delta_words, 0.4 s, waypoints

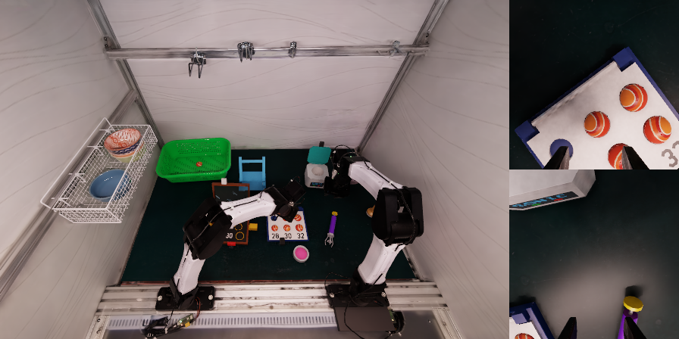R 334 775 511, -1 99 14, 96 5 -29, 37. L 129 785 433, 26 90 36, 81 0 -59, 39. Camera 874, -1 76 65, 100 1 0

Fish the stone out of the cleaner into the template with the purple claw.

R right 3 down 28 near 75 tipnear 13 cw 5 tipleft 4 open 1 L right 0 tipaway 0
